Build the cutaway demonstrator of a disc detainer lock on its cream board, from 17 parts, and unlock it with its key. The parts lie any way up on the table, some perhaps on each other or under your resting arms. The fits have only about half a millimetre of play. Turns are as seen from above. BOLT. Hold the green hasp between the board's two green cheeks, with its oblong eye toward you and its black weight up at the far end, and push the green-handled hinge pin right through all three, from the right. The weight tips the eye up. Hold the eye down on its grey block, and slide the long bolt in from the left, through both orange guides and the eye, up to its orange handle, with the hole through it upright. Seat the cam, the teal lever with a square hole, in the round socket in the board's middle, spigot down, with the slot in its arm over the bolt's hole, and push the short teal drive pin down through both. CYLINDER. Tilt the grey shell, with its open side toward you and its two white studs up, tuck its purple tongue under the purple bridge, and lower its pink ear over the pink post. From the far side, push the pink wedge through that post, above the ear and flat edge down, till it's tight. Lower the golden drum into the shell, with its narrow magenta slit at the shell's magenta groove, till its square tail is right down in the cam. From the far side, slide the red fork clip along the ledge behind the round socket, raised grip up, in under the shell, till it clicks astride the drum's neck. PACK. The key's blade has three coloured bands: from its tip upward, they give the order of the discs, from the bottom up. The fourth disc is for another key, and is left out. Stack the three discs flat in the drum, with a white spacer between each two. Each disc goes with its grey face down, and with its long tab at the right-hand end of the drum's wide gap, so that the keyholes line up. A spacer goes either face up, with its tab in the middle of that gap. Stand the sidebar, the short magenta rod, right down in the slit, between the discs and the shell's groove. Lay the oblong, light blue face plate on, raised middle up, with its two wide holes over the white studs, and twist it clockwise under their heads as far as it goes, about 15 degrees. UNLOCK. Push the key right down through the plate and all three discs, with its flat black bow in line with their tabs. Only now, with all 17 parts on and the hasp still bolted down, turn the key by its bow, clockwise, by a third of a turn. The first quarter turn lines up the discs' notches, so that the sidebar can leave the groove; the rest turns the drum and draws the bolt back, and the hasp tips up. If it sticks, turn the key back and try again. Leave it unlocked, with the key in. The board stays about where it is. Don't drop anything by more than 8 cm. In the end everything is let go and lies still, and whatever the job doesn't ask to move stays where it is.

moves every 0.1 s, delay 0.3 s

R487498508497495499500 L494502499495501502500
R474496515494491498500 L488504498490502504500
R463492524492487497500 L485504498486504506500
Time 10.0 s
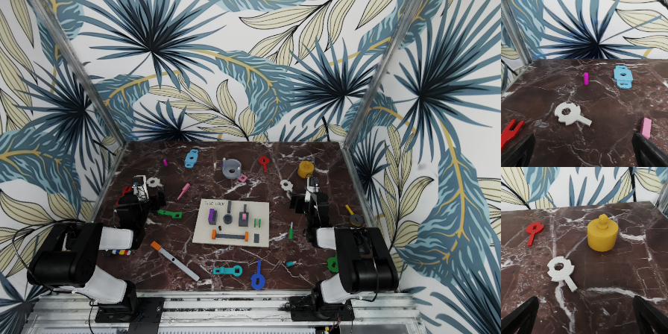C552 R554702376499542591600505499093 L402697378494528596600500506092

R470493519494489497500 L490497502490504505500
R471496515494489497500 L490496499489506505500
R469498512493489496500 L488497493486506504500
R461493518494487496500 L481494490484506505500
R466489517496488497500 L486492493488506504500
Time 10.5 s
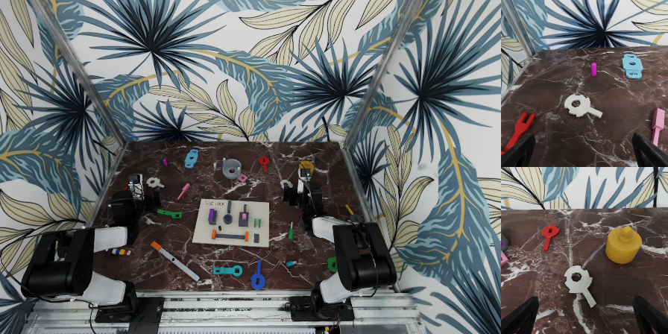C552 R546699383491546588600504508093 L398698377493539592600504505092

R466493515496488497493 L487491485486507503500
R463498514495488497493 L486490476483507502500
R455498516495486496500 L482481471482507501500
R462497513496488497500 L488480476486507501500
R463497510497488497495 L495484471486508499500
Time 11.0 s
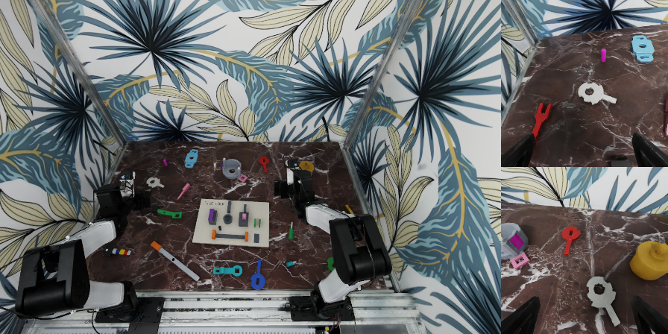C552 R534696389482551584598502520089 L389696373494553584600509502092

R461500509496487497495 L500488465486508497500
R454501510496486496500 L498481461487507497500
R462500508497488497500 L501481472492506498500
R463500505497488497495 L506480471493506497500
R461501504497488497495 L509482468492506495500
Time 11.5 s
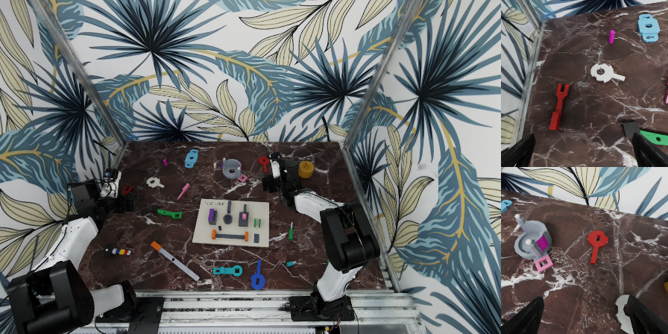C552 R519695394471556578594501534083 L382689363495566575600509498092

R453501505497486496500 L508476462492505495500
R461501503497488497500 L508477472495505496500
R462502500497488497495 L513479470496506495500
R461503499497488497495 L517482467495506494500
R453503499497487497500 L518478463495505493500
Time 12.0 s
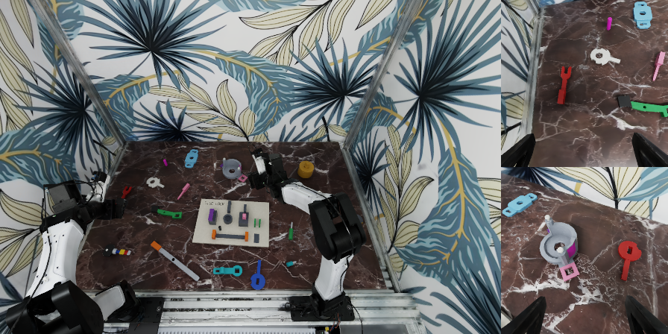C552 R504696396462560571588499547078 L380681352498573569600506496092

R461503498497489497500 L516478472497505495500
R461503495497488497495 L516480475498504495500
R461504494497488497495 L515482475498504495500
R454504493497486496500 L514479473499502496500
R462504493498488497500 L513480480500502497500
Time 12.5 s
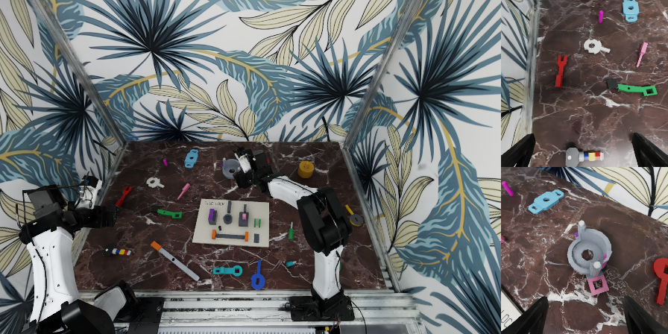C552 R490697396455563564581499558073 L382674341503576565600502494092

R462506490497488497495 L512486487501503497500
R462507489497488497495 L510493494500504497500
R455506488497487497500 L507494497501503498500
R463505488498489497500 L507493499502503498500
R463506485497488497495 L506492500502503499500
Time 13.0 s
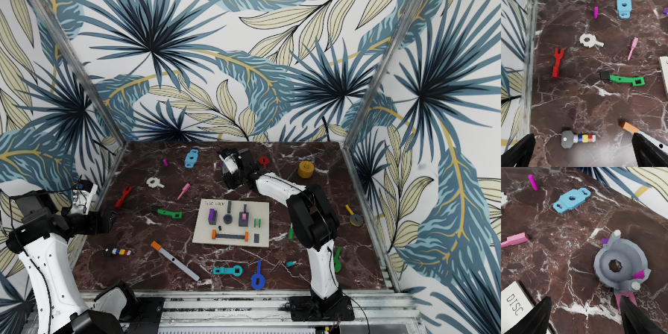C552 R476698394450566556573498568066 L385670334504577563600499494092

R463507484497488497495 L504493500502502499500
R457508483497487497500 L503494501
R465508484498488497500 L502498500
R465509480497488497495
R465509479497488496495
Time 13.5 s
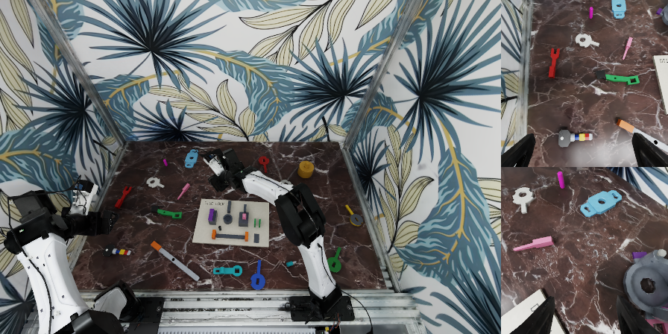C552 R462699391445569547564498577061 L386668333507577563600498492092

R459508477497487496500
R467507479498488497500
R468509476497488497495
R469512474497488496495
R463511473497487496500
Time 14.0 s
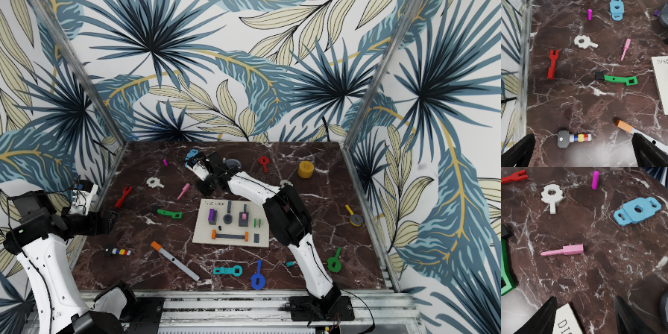C552 R448701384442572538553498585057 L386668333507577564600497492092

R470510475497488497500
R471511471497488497495
R472512470497488497495
R470511470497488497500
R472511472497488497500
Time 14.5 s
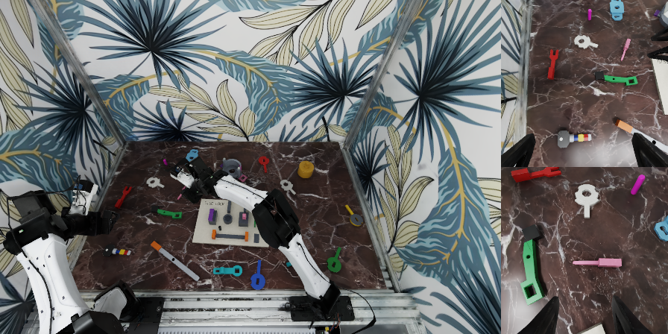C552 R436704376440574529542498591051 L386668333507577564600497492092

R477509474498490497495
R482508478498491498495
R484507481499493498500
R485506484499493499500
R486506485499494499500
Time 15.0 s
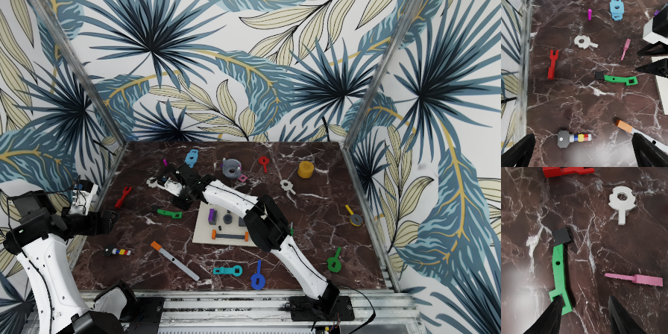C552 R426706367439576521531499595045 L386668333507577564600497492092

R488506486499495499500
R489506487499495499500
R489505487499495499500
R488505488499495499500
R489505488499495499500
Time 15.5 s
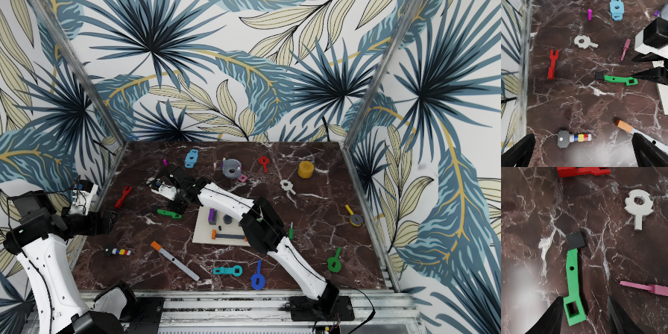C552 R422707363439577518527499596044 L386668333507577564600497492092

R492505490499496500500
R495506491499496499500
R496505493499496499500
R496506493499497499500
R496505493499497500500
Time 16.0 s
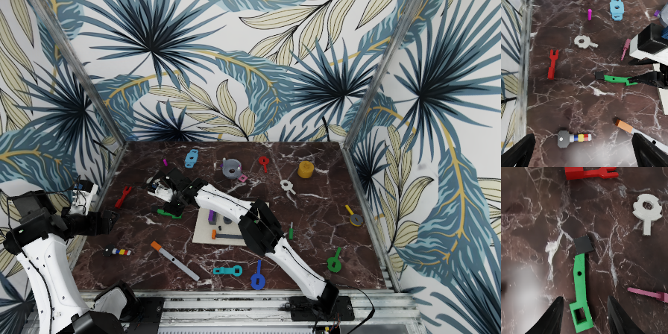C552 R420707362438577517525499597044 L386668333507577564600497492092

R495505493499497500500
R496505494499497500500
R496504496
R498501498
R499498500
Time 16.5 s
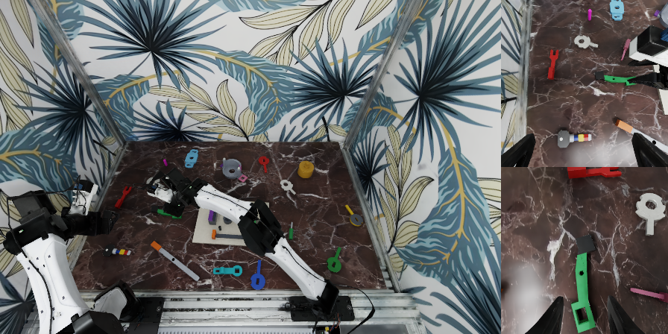C552 R420707361438577516524499597044 L386668333507577564600497492092

R500496500
R500496501
R500497501
R500497501
R500498500
hold
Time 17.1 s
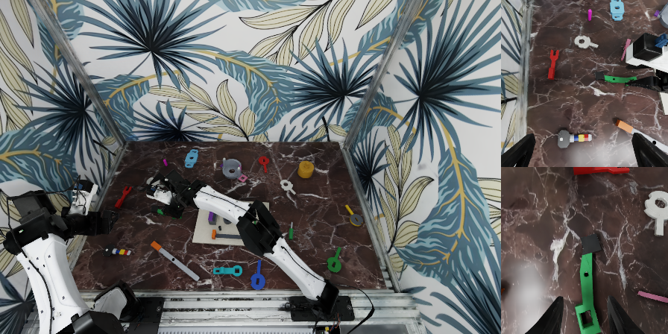C552 R419709360438577514522500598044 L386668333507577564600498492092

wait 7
R503504502500501499506
R506509504499501499506
R504521506500499500500
R502530508501498501500
R500531509502497502500
R498527509502497502500
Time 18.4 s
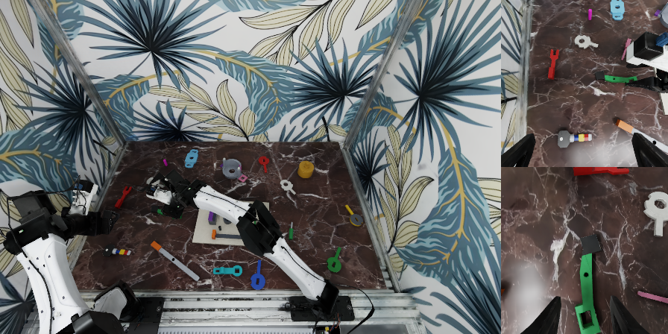C552 R419709360438578514522500598049 L386668333507577564600498492092

R493522508502498502500
R492518507502500502500
R490512506
R491505508502501503500
R492505508
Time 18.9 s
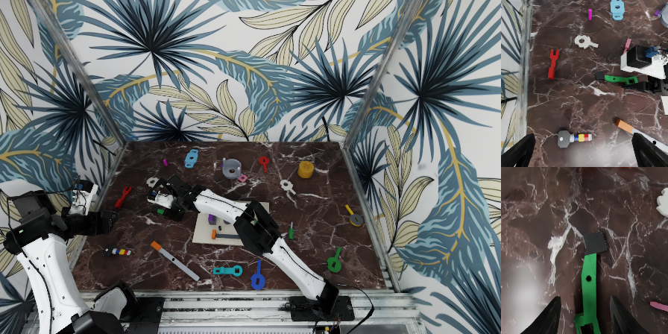C552 R417716359437576513518499598049 L386668333507577564600498492092

R494510506501501500500
R495515504
R496517503499501498500
R500517500498500497500
R500514499498499498500
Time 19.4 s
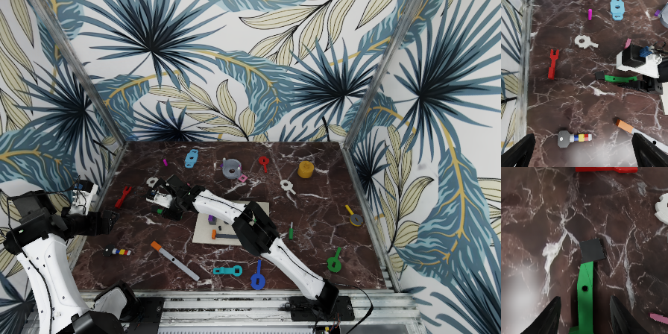C552 R415716361434574514518498598049 L386668333507577564600498492092

R501512498
R501511498
R501511498
R501511498
R501511499
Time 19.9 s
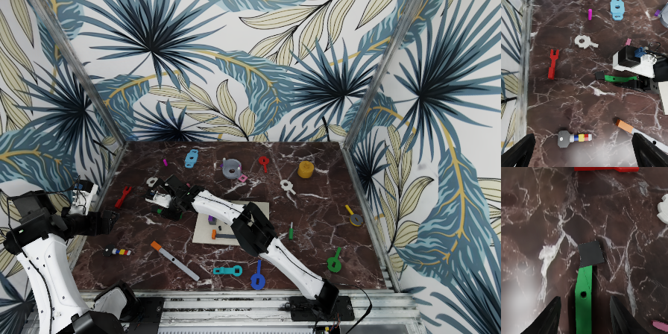C552 R414717362435575514518498598049 L386668333507577564600498492092

R501511499
R501510499
R501505500
hold
R500498501
R500498501
R500498501
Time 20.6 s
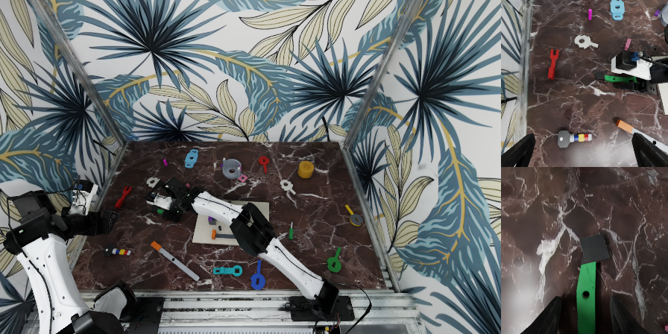C552 R414721361436576512517499598049 L386668333507577564600498492092

R500498501
R500498501
R500498501
R500498501
R500498501
R500498501
R500498501
R500498501
R500498501
R500498501
R500498501
R500498501
hold
R500498501501500500460 L499502501499500500500
R499498501501500500460 L498505501497501500500
R499498501501500500478 L498505501
R500498501501500501492 L498503501
R499499501500500501492
R500499501500500500492
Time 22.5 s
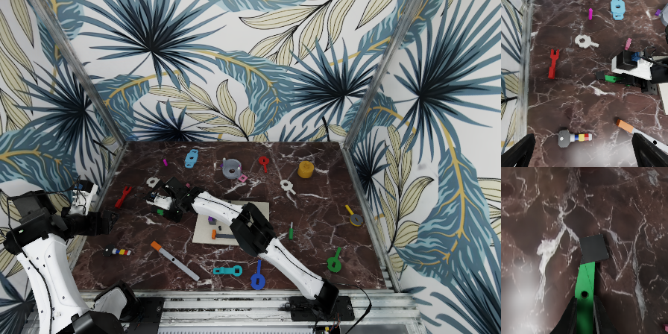C552 R414720361436576512517499599016 L386668333507577564600498492092

R500484501501501501490
R501469502
R501455502502502501490
R500455503502502502490
R510464500507506496490
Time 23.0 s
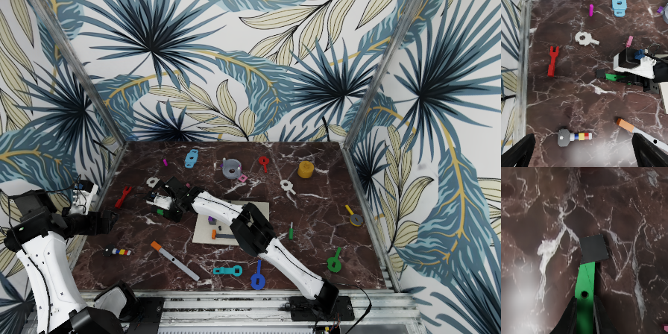C552 R414720361436576512517499599016 L385669333507578562600497493092

R522476495510511489490
R529477490515514486490
R528473487519515486490
R531470487522516488490
R534469491524517489490
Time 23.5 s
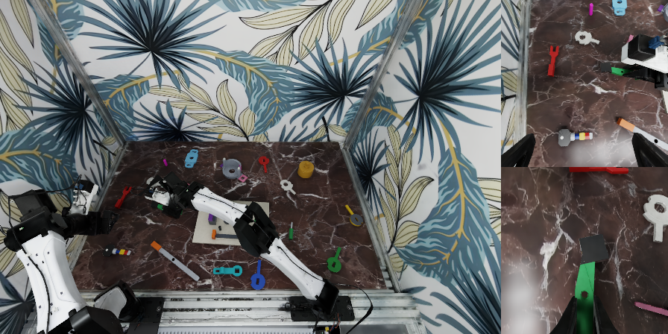C552 R418712361441579519522492597016 L385670333507578562600497492092

R540469494524518490490
R541468496525518491490
R533472500521515494490
R533472499520514495490 L512498509497502497494
R534473498519513496490 L524496518493505493494
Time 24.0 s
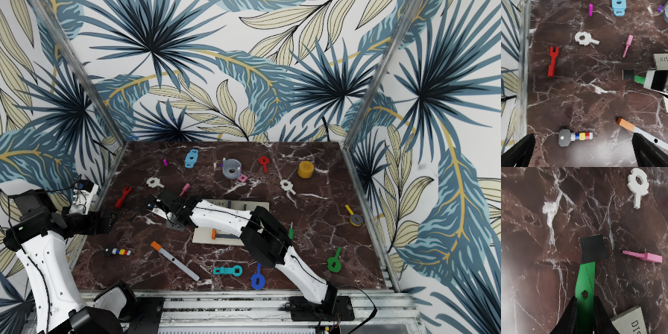C552 R431706352462581544528465590016 L385669333507578562600497492092

R536475496518513496490 L528495522492505492500
R535472494518512496490 L528498521490504492494
R535471494519512497490 L530502519489504493494
R538471493520512497490 L534499519490505494500
R529476497516510498490 L522499512493502496500
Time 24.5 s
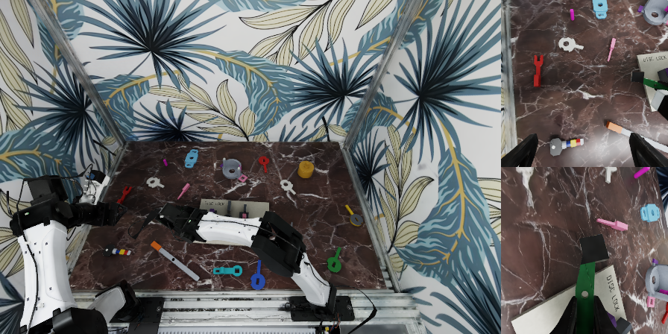C552 R444701348476574563531445577016 L393667340517581557598493481086

R530476497516510499490 L522501510492501497494
R533476496517510499490 L527503510491502497494
R541476492518511497490 L537502514491506497500
R530476494515509499490 L525503509493502498500
R530474495517509500490 L524504506493501499495
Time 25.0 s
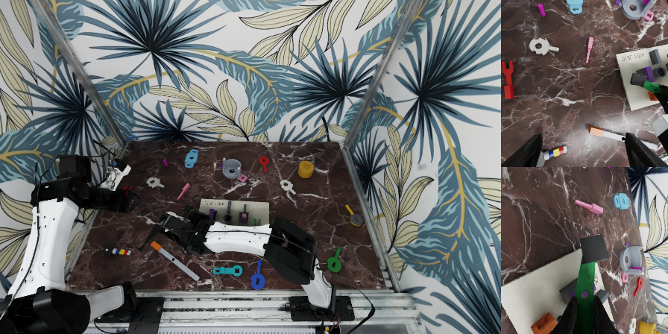C552 R454696345485564575532431565016 L406667347527585545595485472077

R535475494518509499490 L528503505492502500495
R544476491520510497490 L538503508491505500500
R533477494516509499490 L526505506493502500500
R530479494515508499490 L525506503493501500495
R530482492515506498490 L528506501493502501495
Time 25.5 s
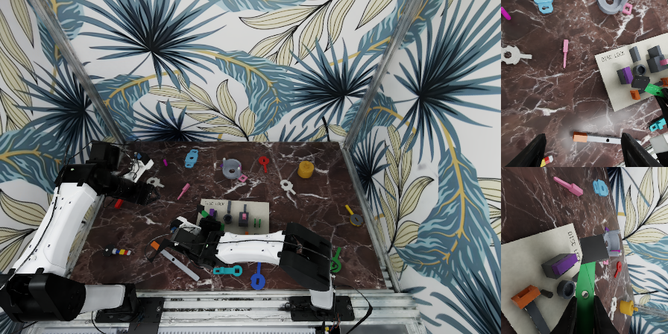C552 R466691341493552585530420552016 L420667351533588534591481462071

R536485487515505496490 L538505502492504501500
R528486490512505497490 L527506501493502501500
R517485496510505499490 L525508498493501502495
R511488500508505500490 L528508496493501503495
R510490500506504500490 L538508496493504503500
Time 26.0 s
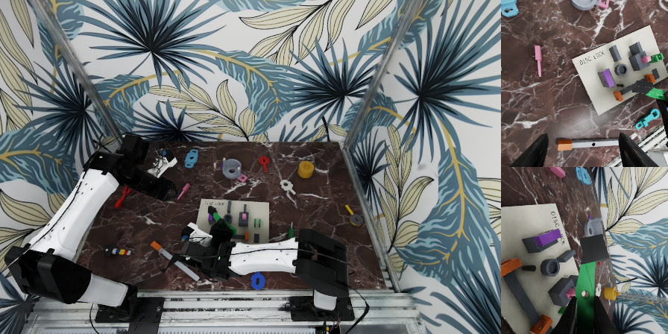C552 R476688337498542591527413541016 L435668353535590524586479454067

R509491500506504501490 L526508497494501503500
R509492500505503501490 L523509495494500503500
R508493499505503500490 L526508492494501504500
R506495499503502500490 L533508491494503504500
R503497500 L526509493495501503500
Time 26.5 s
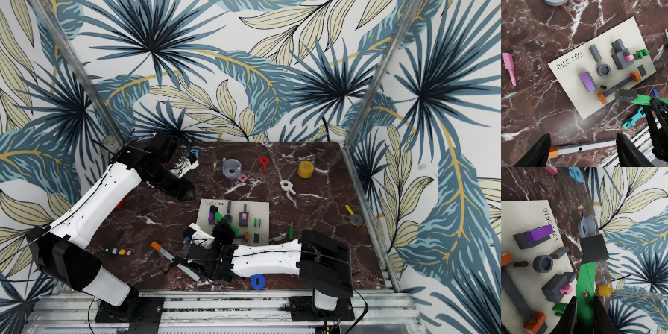C552 R478686336500537593527411536016 L449670352535592516583478448062

R502500500 L518508493496500503492
L513505493497500502492
L515503493497501502500
L513505494497501502500
L510506495497500502500
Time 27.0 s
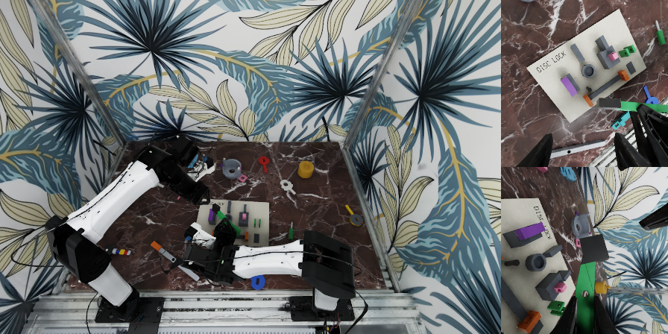C552 R479684336501534594529410532016 L461672349533594510579478444056

L507506496497499502500
L506504497
L506504497498499502500
L506505497
L505505497498500502500
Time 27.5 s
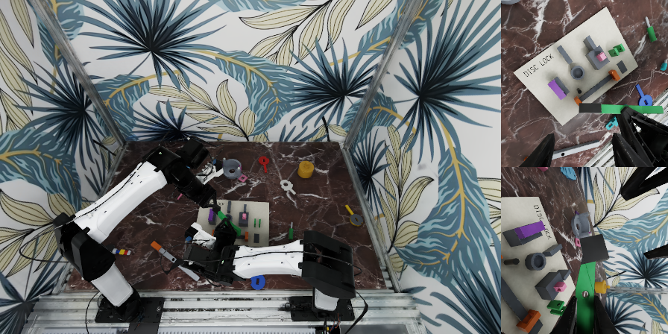C552 R480684336502534594528410532016 L467672347533594507577477440055

L503505498
L500505499498499502500
L498505500498498502500
L498505500498498502500
L498505500498498502500
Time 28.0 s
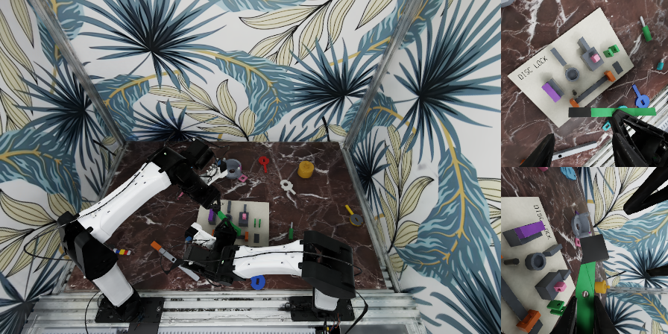C552 R480684336502534594528410532016 L469672346533594507576477439055

L498504500498498502500
L498504500
L499502500
hold
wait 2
L500504500500501500507
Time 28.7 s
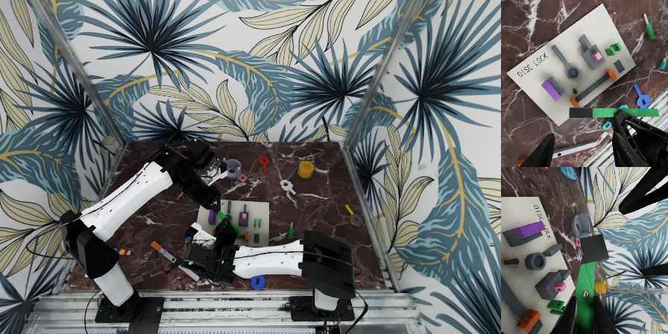C552 R480684336502534594528410532016 L469673346532595505577478440055

L500508499500501500507
L503517502500502500500
L506523504501503499500
L508523506502503498500
L508519506502504498500
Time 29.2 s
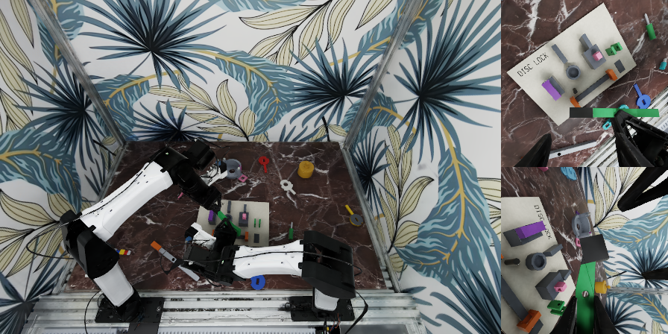C552 R480684336502534594528410532016 L469673346531595505577478441061

L508516505502503498500
L507515502
L506515499500502499500
L505513499
L504505501
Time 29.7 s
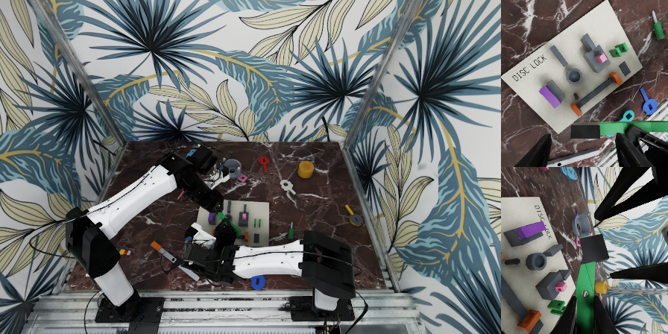C552 R480684336502534594528410533016 L470680347532595505577478440061

L503500501501501499500
L502499501
L502498500
L502498501
L502498501
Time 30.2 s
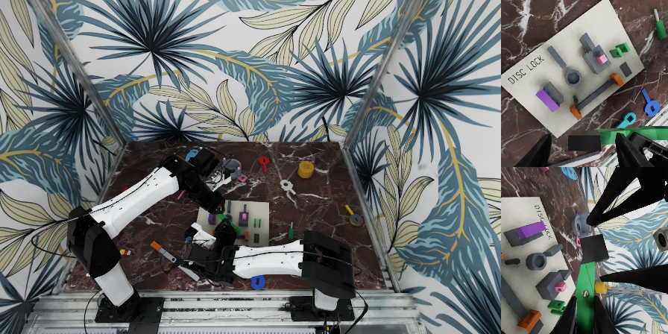C552 R480684336502534594528410533016 L471682347532595505576478439061

L502498501
L502499500
L502499500
L502499500
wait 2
L501499501500500499460
L501499500500500499460
L501499500500500499474
L501499500500500499488
L501499500500500499488
L501500500500500499488
R497499501500500501518
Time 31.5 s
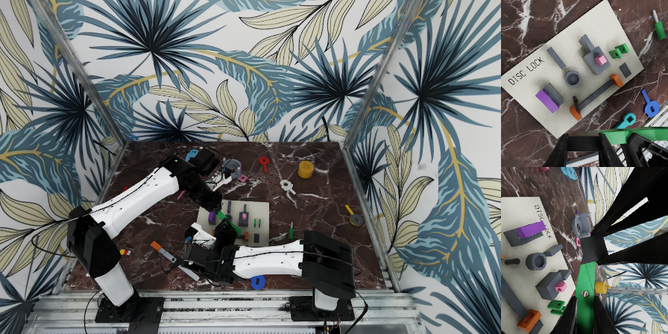C552 R480684336502534594528410532016 L472682347532595505576478439028

R493499502500500501518
R493498502500500501513
R493498501
R493499501 L499500498
R494499501 L498500498
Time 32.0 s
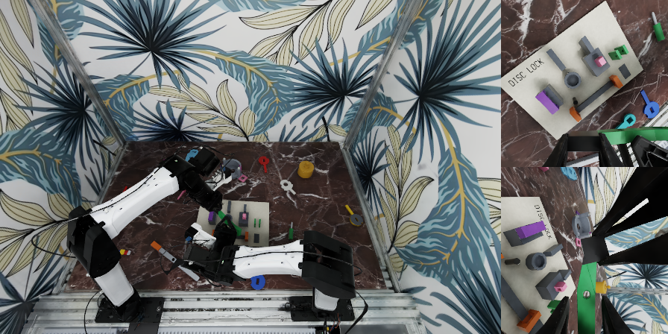C552 R480684336502534594528410533033 L472682347533594506576478439028

R498495487 L498500498
R501491473500502501500 L498501498
R505488461500503501500 L498501498
R509490466501504500500 L498501498
R517486475500508506500
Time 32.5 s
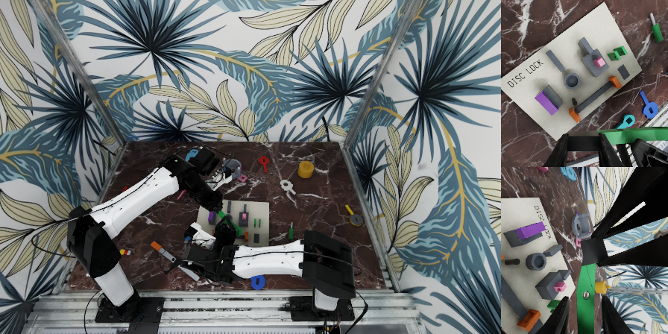C552 R479683335501535594529410533033 L472682347533594506576477439028

R522479481499510512500
R522470485500512519500
R523466485500513523500
R532465492499516522500
R539465497498518520500
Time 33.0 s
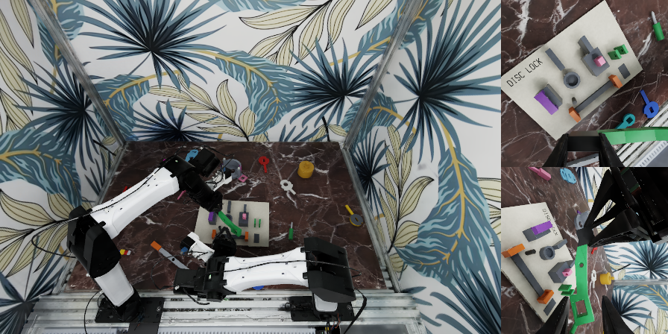C552 R480677323501537593540415534033 L472682347533594505576477439028

R547479503494519512500
R553493506491519504500
R549503507490516499500
R548509509488514493500
R549514510486512487500
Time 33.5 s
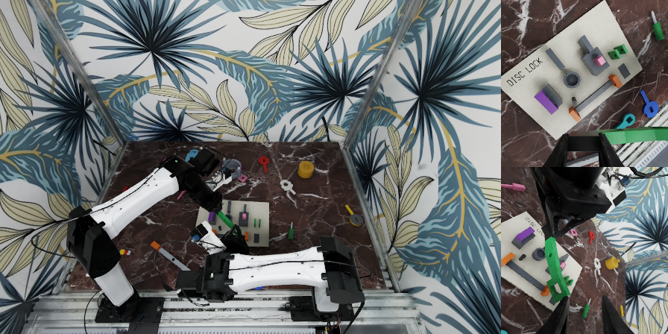C552 R489666321508541591565429526033 L472682347533594505576477439028

R541514508488509486500
R541516506485507484500
R542518504483507483500
R537515502485505485500
R540515500483506486500
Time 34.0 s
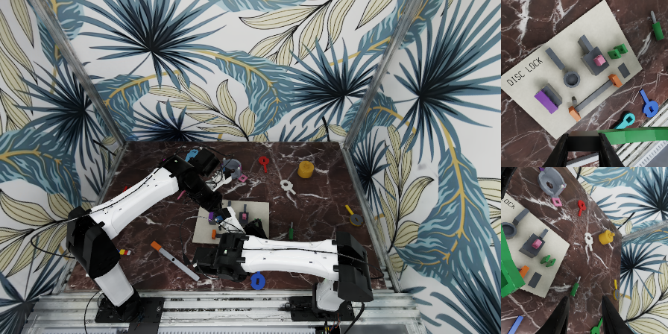C552 R505668326526552582567429523033 L472682347533594505576477439028

R542517497481506486500
R536514496483505488500
R539515494481505488500
R541517491479505488500
R535514491482504490500
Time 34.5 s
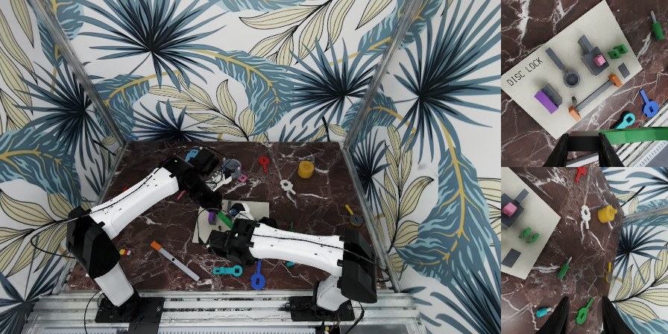C552 R517674329541561568561426530033 L472682347533594505576477439027

R537515488480505491500
R539516485477505492500
R532514485481503492500
R532515484480505495500
R531517481478505498500
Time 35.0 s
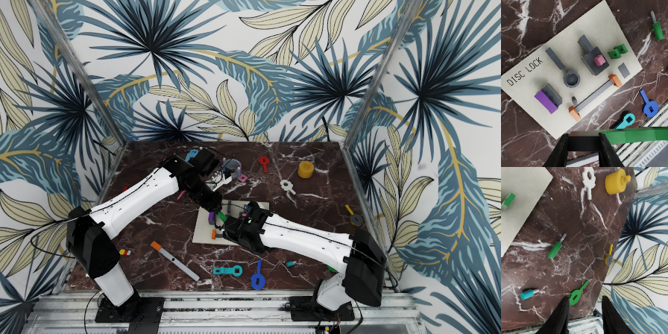C552 R530679328550570551558429539033 L472682347533594505576477439027

R533523479477510502500
R529526479479513507500
R517528483484514512500
R508529489488515515500
R500527495494516517500
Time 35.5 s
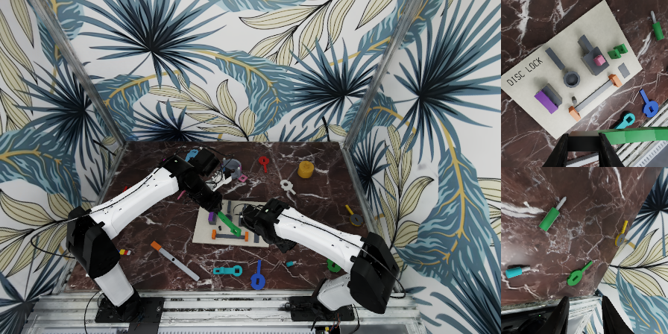C552 R542686324555578528564439547033 L472682347533594505576477439027

R495525499498517518500
R491523503501518519500
R489522506503519519500
R487521509505520520505
R486520511506520520505
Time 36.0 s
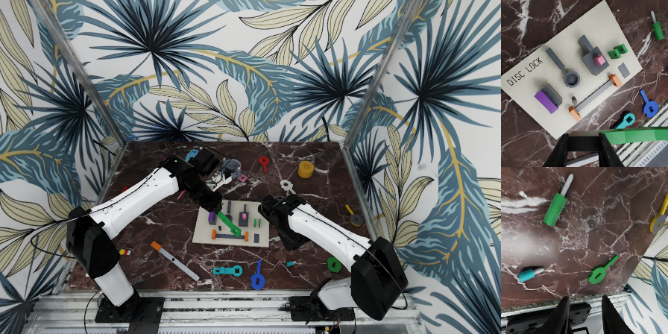C552 R546695323543590510583456535033 L472682347533594505576477439027

R486517514507520520500
R486515516507520519500
R489511511505514514500
R490509510504513513500
R491508509504511512500
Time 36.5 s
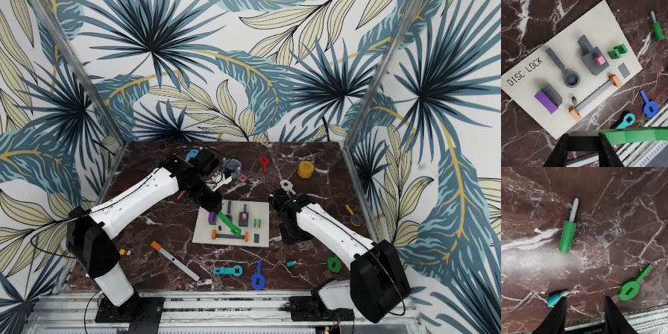C552 R542702328524597510596475510037 L472682347533594505576477439027

R493507509503512511500
R494506507503510510500
R496506506502509509500
R498506505502508508500
R499506505502508507500
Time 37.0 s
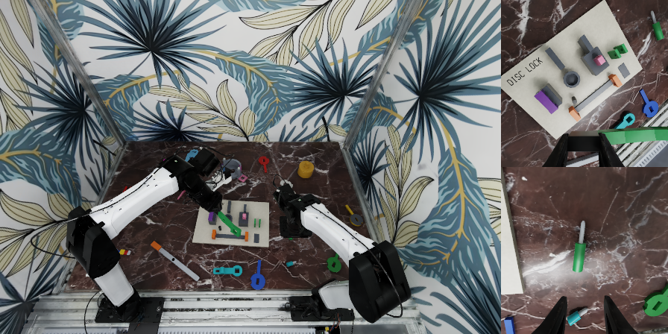C552 R539704334512598515599489494037 L472682347533594505576477439027

R499505505502508506500
R499504503501506505500
R499504500500505504500
R499504498499503503500
R499504496498502502500
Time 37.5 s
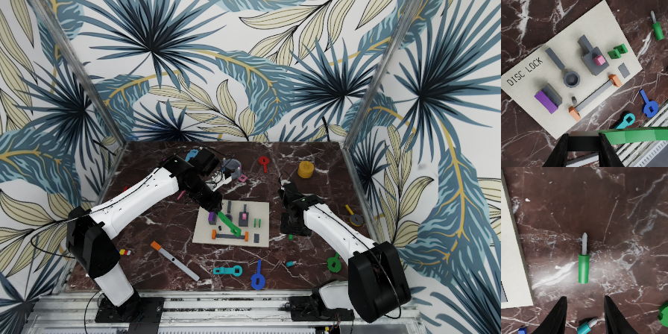C552 R539706337506598518599497486037 L472682347533594505576477439027

R500503496498502501500
R500503495498502501500
R501503496
R501503496
R500501498
